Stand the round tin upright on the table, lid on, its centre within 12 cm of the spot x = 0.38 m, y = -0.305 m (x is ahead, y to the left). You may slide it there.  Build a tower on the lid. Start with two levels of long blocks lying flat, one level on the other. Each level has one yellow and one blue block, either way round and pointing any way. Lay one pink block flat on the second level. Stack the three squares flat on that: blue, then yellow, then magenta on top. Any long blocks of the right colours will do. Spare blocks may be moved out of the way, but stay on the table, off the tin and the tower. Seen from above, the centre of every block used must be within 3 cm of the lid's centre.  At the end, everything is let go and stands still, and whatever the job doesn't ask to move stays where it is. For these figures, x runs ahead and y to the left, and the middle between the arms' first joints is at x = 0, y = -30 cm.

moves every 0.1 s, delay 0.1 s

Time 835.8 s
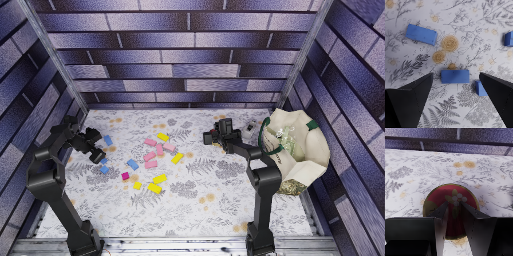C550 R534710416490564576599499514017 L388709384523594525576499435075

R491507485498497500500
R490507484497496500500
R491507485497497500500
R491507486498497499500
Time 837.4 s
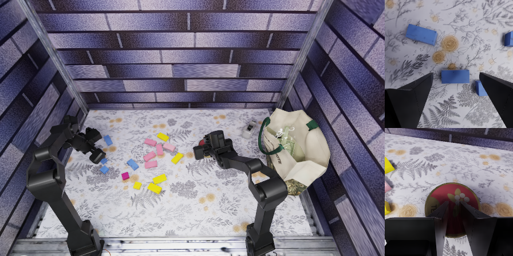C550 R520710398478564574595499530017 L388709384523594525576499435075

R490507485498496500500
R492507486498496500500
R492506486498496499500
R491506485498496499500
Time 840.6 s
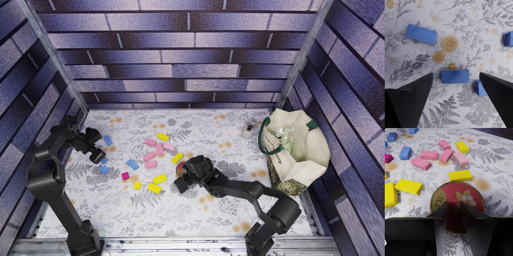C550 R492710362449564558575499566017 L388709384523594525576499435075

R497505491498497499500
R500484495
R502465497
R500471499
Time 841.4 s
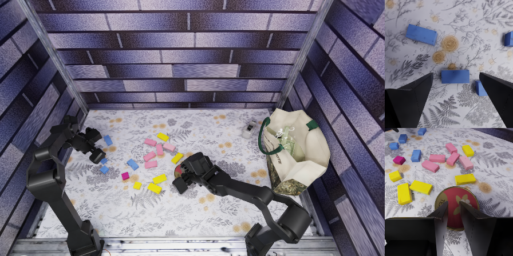C550 R491703359449567554572500570017 L388709384523594525576499435075

R500500500
hold
hold
hold
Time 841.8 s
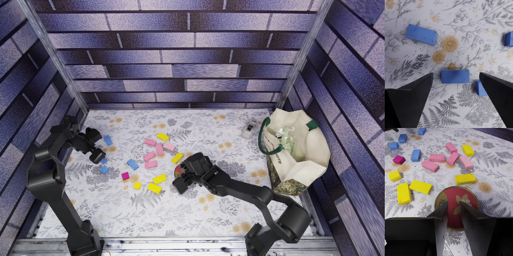C550 R491703359448567554572500570017 L388709384523594525576499435075

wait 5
L500507499
L500514499
L500522498499499500500
L500524498
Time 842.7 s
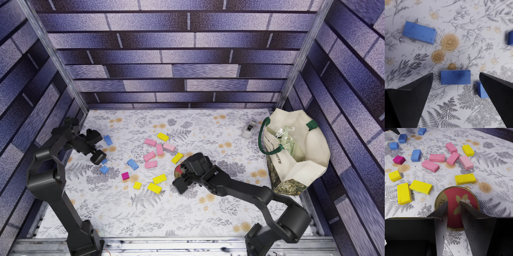C550 R491703359448567554572500570017 L388712384523594526576499435075

L500520498500499500492
L500514499500500500492
L500508500500500500481
L501504499499500500486
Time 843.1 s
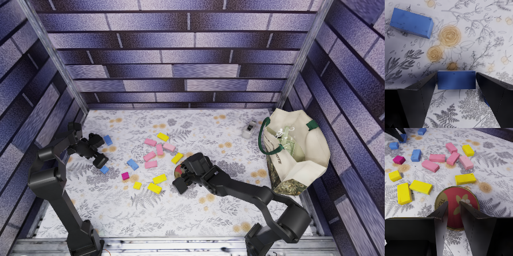C550 R491703359448567554572500570017 L388719384522594526577500436059

L500502499499500500492
L500502499500500500495
L500502499500500500495
L501502499499500500495
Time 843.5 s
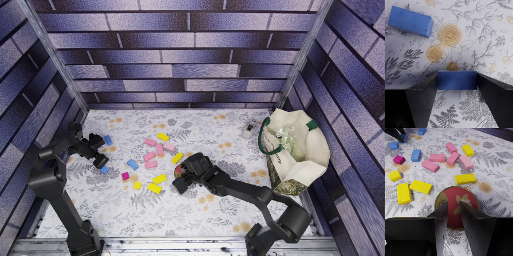C550 R491703359448567554572500570017 L388719384522594526577500436056

L500500500500500499505
hold
hold
R507494499500501499505 L500490499
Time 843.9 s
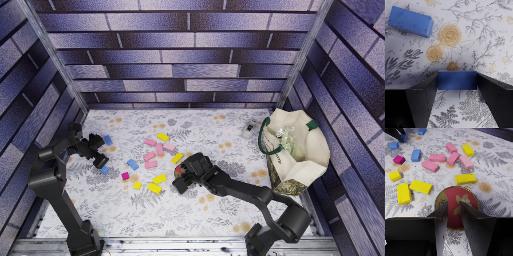C550 R491703359448567554572500570017 L388719384523594526577499436056

R515489497499502499505 L500479499
R529480495498504498514 L518474496500502500500
R539474492497505498511 L537475492500504500500
R549473490497506497520 L555484488500506500500
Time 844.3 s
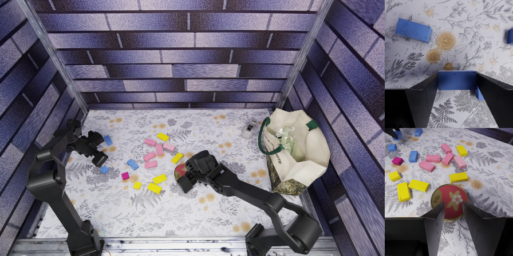C550 R499697357452569554575500567031 L392712382523594525576499435056

R554473490497507497513 L560492486500506500500
R557478489496507497522 L564496485500507500500
R559481489496508497513 L564496485500507499500
R556484488496507497520 L564495485501507499500
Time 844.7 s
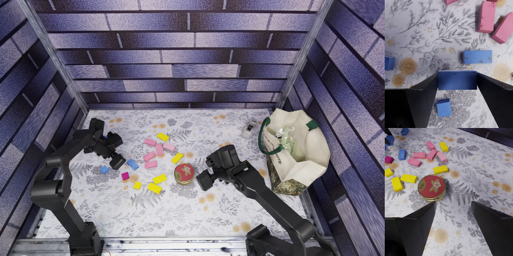C550 R521687354460573555581500559061 L416708377525594522569499428056

R552485490496507497511 L564495485501507500500
R539489492497505498512 L564494486501507500500
R527492494498503499500 L564494486500507499500
R513497497 L563494486500507499500
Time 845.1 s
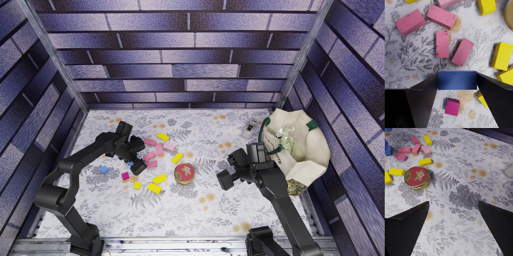C550 R540681350467577555586500552083 L445706370527594520561500420056

R504498499 L564494486500507500500
L565494485500507500500
L565493486500507499500
L561494486500507499500
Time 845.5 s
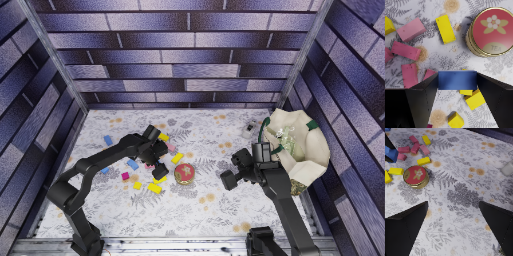C550 R541681350467577555586500552081 L470704364528594517552500415056

L558495487500506500500
L544496490500505500500
L531497493500503500500
L514498498
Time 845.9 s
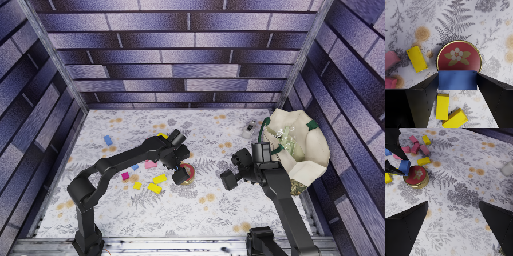C550 R541680350467577555586501552081 L488703359529594515546500411056

L505499500
hold
hold
hold
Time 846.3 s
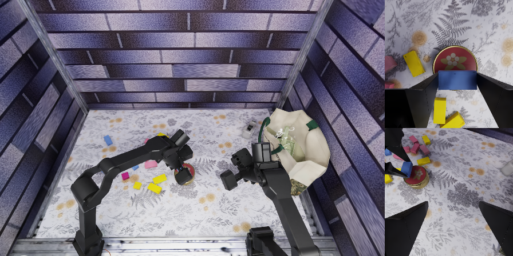C550 R541680350467577555586501552081 L489703359529594515546500411056

hold
L507501503
L513503507
L518507509500501500500
L520510510
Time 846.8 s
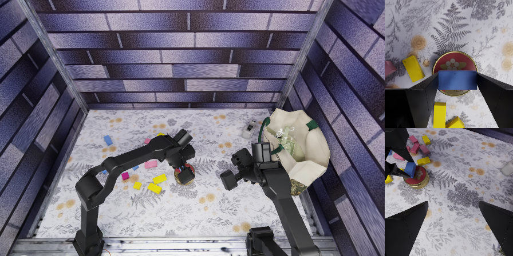C550 R541680350467577555586501552081 L494705361529594515546500411056

L513512506
L505512503
L501507501500500499515
L500503500500500500515
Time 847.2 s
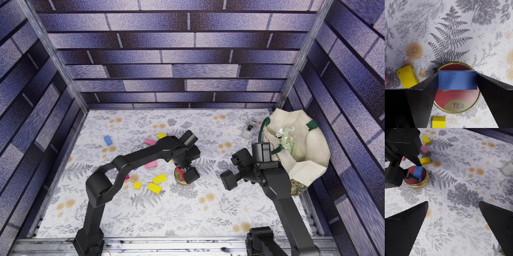C550 R541680350467577555586501552082 L497709363530594515545500411058

L499489499500500500510
L498477500
L478482489500489499500
L457495479500479499500
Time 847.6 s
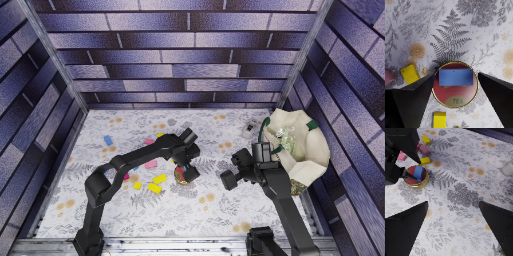C550 R541680350467577555586501552082 L496704362530594516547500411070

L442510472499473500500
L439515471500472500500
L441517470500472500500
L442515472500472499500
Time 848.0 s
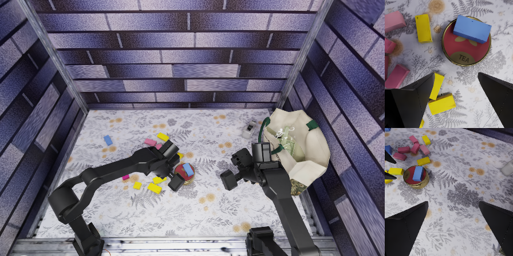C550 R541680350467577555586501552082 L474707351522594525575501433070

L456512479500479499500
L469508485500485500500
L485503492500493500500
L495501497
